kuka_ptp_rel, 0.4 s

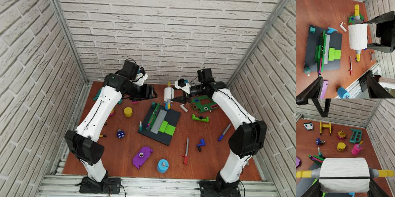R joints 15 107 102 -45 -55 -60, 411 -57 280, 14 88 -45, 98 -4 22, 66. L joints -22 99 112 -69 29 -22, 350 75 324, 28 -63 -72, -26 -77 58, 71. Camera -111 93 905, 61 -2 -79, 2 -100 4

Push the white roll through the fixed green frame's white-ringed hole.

R: PTP_REL {A1 1.06, A2 -1.81, A3 -3.95, A4 3.97, A5 -2.18, A6 0.32}
R: GRIP(53.8)
L: PTP_REL {A1 -2.76, A2 2.04, A3 0.89, A4 2.33, A5 -0.65, A6 -4.68}
L: GRIP(70.5)
